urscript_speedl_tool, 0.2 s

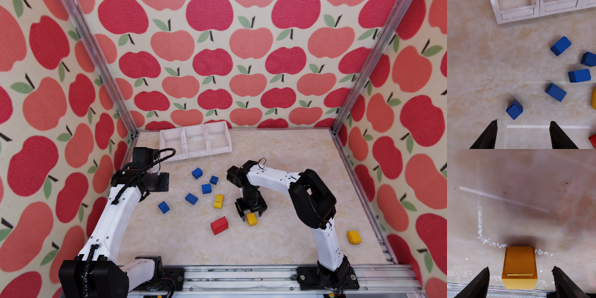R 97 850 346, 9 95 -30, 96 0 28, 69. L -260 698 419, 0 87 49, 100 0 -1, 56. Camera 883, -2 77 64, 100 2 0

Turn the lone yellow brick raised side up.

speedl(in_tool([-0.001, 0.002, -0.001, 0.00, 0.00, 0.00]), a=5) # right
rq_move(67) # right
speedl(in_tool([0.000, 0.000, 0.000, 0.00, 0.00, 0.00]), a=5) # left
rq_move(103) # left
